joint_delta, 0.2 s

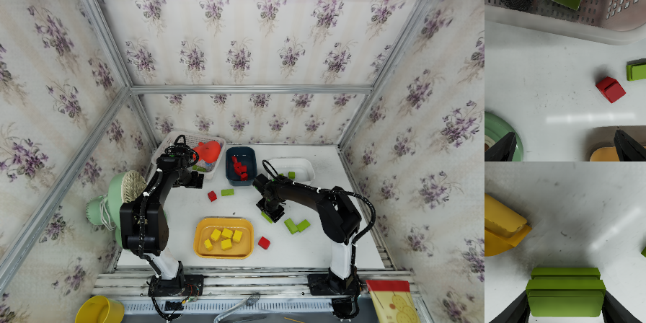R joints 38 115 80 -56 0 86, 278 -72 27, 0 1 -100, -73 -68 0, 63. L joints -3 99 83 -60 1 1, 369 287 141, 26 -1 -97, -5 -100 0, 89. Camera -123 64 889, 64 -1 -77, -1 -100 1

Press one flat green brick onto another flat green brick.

R500496510485502501459
